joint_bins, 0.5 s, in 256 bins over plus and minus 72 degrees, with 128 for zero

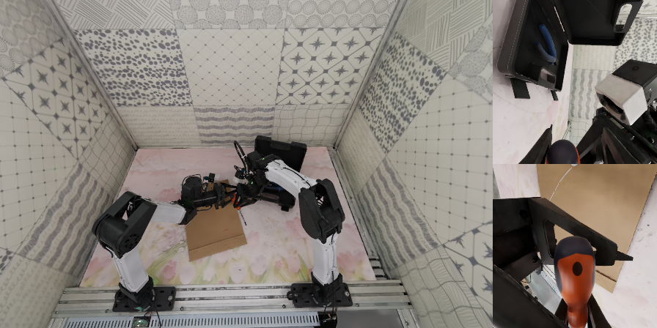R joints 30 114 92 -62 -40 11, 297 -17 131, -25 60 -76, 23 -72 -65, 19. L joints -28 107 44 46 40 -78, 350 -4 137, 34 -92 -21, 7 -20 98, 49. Camera -110 -42 874, 64 -1 -77, -2 -100 0

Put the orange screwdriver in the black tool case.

121 132 141 127 161 90 0 134 104 120 96 112 174 105
